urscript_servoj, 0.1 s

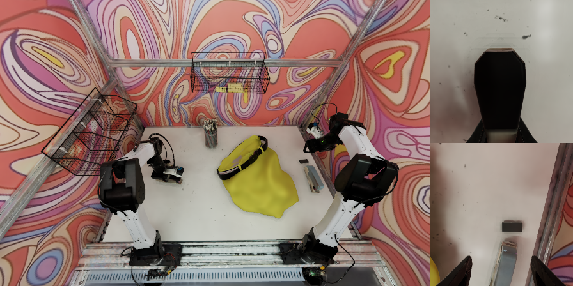R joints -21 118 107 -64 -9 -30, 438 -447 138, 30 5 -95, 17 -99 0, 66. L joints 6 111 77 -61 7 106, 331 316 43, -7 -14 -99, -99 16 5, 26. Camera -55 64 795, 64 0 -77, -1 -100 0
servoj([-0.3709, 2.0638, 1.8711, -1.1182, -0.1615, -0.5298]) # right
rq_move(73) # right
servoj([0.0970, 1.9358, 1.3429, -1.0615, 0.1308, 1.8420]) # left
rq_move(183) # left

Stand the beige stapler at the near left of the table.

servoj([-0.3709, 2.0638, 1.8699, -1.1182, -0.1616, -0.5301]) # right
rq_move(71) # right
servoj([0.1027, 1.9097, 1.3084, -1.0272, 0.1579, 1.8761]) # left
rq_move(255) # left
